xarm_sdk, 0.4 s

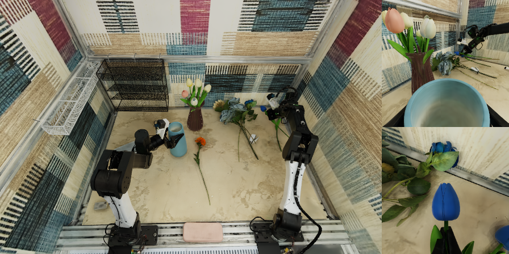R 636 -425 69, 63 22 -74, 38 -93 4, 4. L 423 125 189, 57 -82 0, -82 -57 1, 77. Camera -115 65 884, 62 -1 -78, -2 -100 0
right.set_servo_cartesian([636.3, -425.1, 68.6, 176.7, -42.0, 24.4])
right.set_gripper_position(34)
left.set_servo_cartesian([422.6, 125.5, 188.7, 79.2, -89.1, 45.4])
left.set_gripper_position(708)

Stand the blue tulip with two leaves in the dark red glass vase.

right.set_servo_cartesian([625.0, -432.6, 136.8, 177.8, -55.3, 23.0])
right.set_gripper_position(0)
left.set_servo_cartesian([422.6, 125.5, 188.6, 78.8, -89.2, 45.8])
left.set_gripper_position(322)
